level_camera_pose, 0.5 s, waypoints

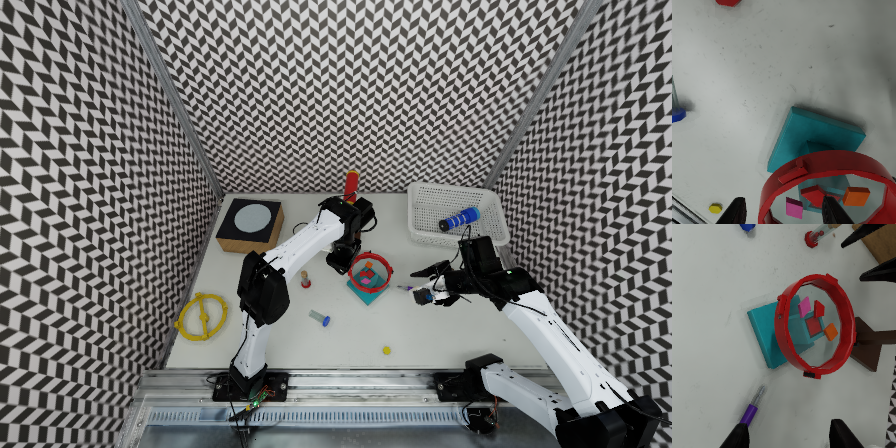R 221 686 333, -62 72 31, -27 -57 78, 47. L 24 730 416, 4 100 0, 47 -2 88, 45. Camera 881, 0 79 62, 100 0 0
R555671333438572531473443578047 L506683354504600500547498588045

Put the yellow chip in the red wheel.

R542702308471593477430496572055 L476686356486599510555500584056
